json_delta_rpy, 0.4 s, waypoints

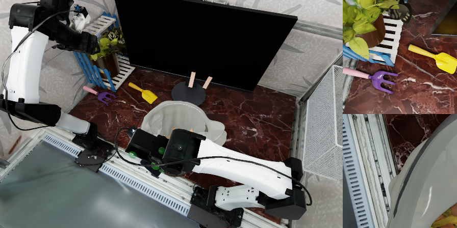R 9 -43 240, 23 41 -88, 96 -23 15, 32. L 234 354 379, 59 13 -80, 20 -98 -1, 69. Camera -172 -191 811, 51 25 -82, 43 -90 0

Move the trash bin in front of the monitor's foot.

{"right": {"position": {"x": -0.1, "y": 3.4, "z": 4.8}, "rotation": {"roll": 2.1, "pitch": 0.8, "yaw": 0.7}, "grip": 0.04}, "left": {"position": {"x": -0.1, "y": 0.0, "z": -0.2}, "grip": 0.75}}
